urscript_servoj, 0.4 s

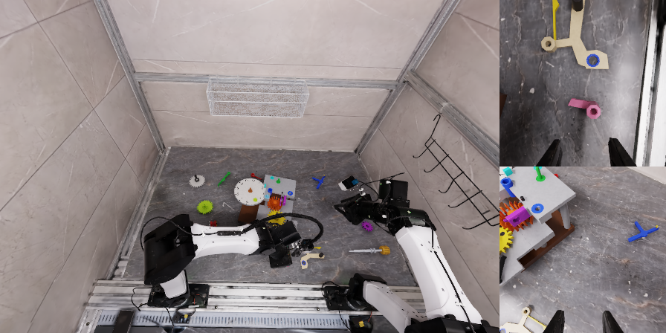R joints -8 56 50 -48 -27 -34, 261 -263 210, 59 39 -71, 57 -82 2, 33. L joints -70 95 60 -30 5 14, 118 -63 84, 6 -43 -90, -100 -9 -3, 39. Camera -119 83 849, 65 -1 -76, 1 -100 3
servoj([-0.1311, 0.9688, 0.8773, -0.8455, -0.4758, -0.5946]) # right
rq_move(166) # right
servoj([-1.2149, 1.6655, 1.0500, -0.5204, 0.0798, 0.2386]) # left
rq_move(148) # left

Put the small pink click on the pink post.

servoj([-0.1928, 0.9613, 0.9013, -0.8899, -0.5777, -0.6733]) # right
rq_move(167) # right
servoj([-1.2470, 1.7237, 1.0861, -0.4930, 0.0892, 0.2525]) # left
rq_move(145) # left
